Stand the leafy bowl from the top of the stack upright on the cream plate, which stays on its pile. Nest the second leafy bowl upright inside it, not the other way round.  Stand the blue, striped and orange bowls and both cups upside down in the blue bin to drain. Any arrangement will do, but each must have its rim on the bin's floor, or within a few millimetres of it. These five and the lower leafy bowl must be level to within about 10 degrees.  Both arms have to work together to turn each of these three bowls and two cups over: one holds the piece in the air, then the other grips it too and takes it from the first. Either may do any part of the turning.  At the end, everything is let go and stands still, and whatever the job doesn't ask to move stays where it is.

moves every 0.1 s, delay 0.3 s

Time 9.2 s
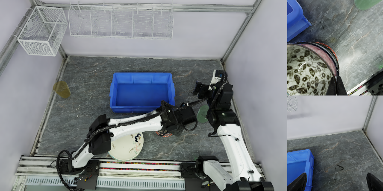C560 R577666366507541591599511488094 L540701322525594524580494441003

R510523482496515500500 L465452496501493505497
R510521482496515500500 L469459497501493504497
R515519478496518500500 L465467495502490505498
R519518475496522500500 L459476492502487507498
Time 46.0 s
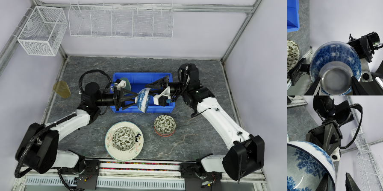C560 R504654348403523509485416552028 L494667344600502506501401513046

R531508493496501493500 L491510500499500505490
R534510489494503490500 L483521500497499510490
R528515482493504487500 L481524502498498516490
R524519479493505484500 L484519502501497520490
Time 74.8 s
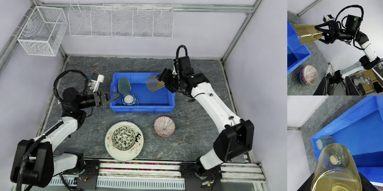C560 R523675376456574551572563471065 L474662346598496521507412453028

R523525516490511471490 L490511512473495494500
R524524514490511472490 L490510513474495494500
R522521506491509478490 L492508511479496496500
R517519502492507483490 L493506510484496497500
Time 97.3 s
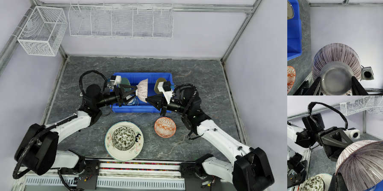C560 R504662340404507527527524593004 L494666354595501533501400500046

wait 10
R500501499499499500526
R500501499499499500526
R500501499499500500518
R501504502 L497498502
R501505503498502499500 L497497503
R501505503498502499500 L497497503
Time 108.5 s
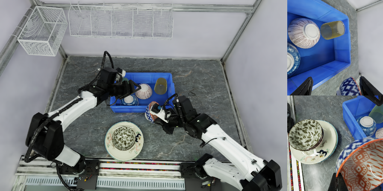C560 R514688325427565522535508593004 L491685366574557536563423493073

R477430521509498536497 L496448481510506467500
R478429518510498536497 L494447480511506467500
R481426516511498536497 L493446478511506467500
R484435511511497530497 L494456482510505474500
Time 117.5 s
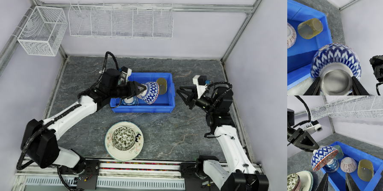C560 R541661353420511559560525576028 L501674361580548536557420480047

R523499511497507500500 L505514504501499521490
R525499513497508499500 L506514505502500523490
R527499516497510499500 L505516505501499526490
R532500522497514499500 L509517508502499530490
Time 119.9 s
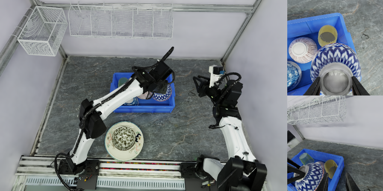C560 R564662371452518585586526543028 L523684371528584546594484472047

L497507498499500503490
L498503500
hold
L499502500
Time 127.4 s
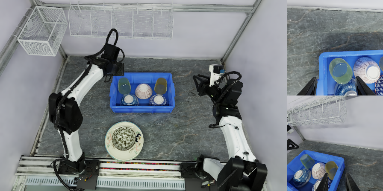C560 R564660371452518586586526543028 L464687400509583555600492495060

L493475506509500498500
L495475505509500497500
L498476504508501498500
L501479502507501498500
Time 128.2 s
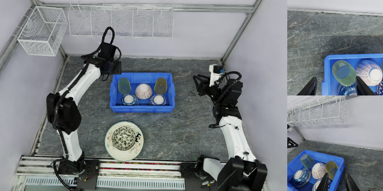C560 R564660371452518586586526543028 L461685402508582556600492497060

L501487502504501499500
L500496502
L500502501
L500503501
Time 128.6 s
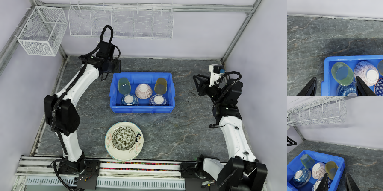C560 R564660371452518586586526543028 L461681402510579560599490496060

L500503501
L500503501
L500503501
L500503501
L500503500
L500503500
L500503501
L500503501
L500502500
L500502500
L500502500
L500502500
L500502500
L500502500
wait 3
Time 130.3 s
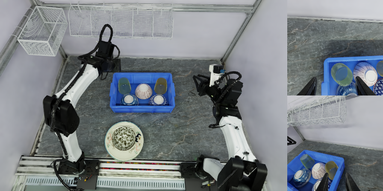C560 R564660371452518586586526543028 L461680402511579561599490495060

hold
hold
hold
hold
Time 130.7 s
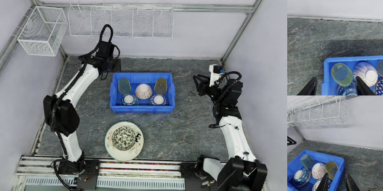C560 R564660371452518586586526543028 L461680402511579561599490495060

hold
hold
hold
hold
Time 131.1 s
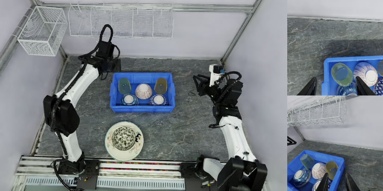C560 R564660371452518586586526543028 L461680402511579561599490495060

hold
hold
hold
hold
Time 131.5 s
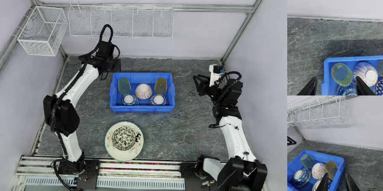C560 R564660371452518586586526543028 L461680402511579561599490495060

done
